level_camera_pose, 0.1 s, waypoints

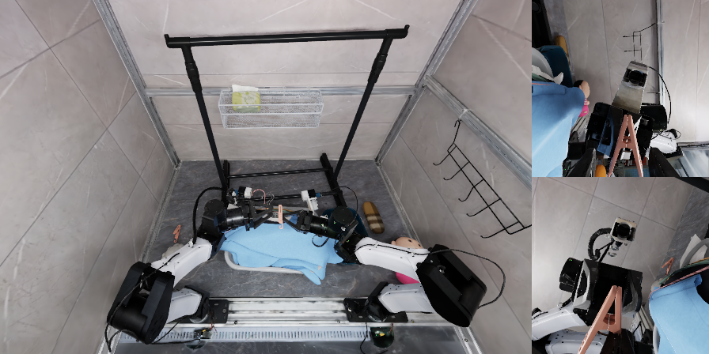R 58 641 367, -96 -1 28, 9 93 34, 3. L 7 634 384, 97 0 25, 2 -100 -9, 38. Camera 890, 0 76 65, 100 1 0
R514660342404499528509593534003 L502658346597500525502400491038

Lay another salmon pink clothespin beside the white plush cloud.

R514661341404498526507593535000 L502657346597497526500401488038
